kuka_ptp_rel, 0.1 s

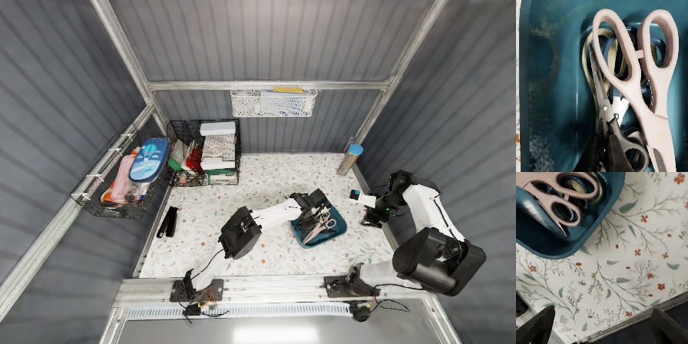R joints -30 86 73 -75 -9 -87, 240 -405 135, 9 15 -98, 84 -54 0, 89. L joints -61 135 114 -45 3 9, 260 -187 46, 14 -39 -91, -94 -33 0, 10. Camera -51 59 798, 63 -1 -77, -2 -100 -1

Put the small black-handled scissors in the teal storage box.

R: GRIP(90.0)
L: PTP_REL {A1 -0.03, A2 0.01, A3 0.09, A4 -0.05, A5 0.00, A6 -0.04}
L: GRIP(0.0)
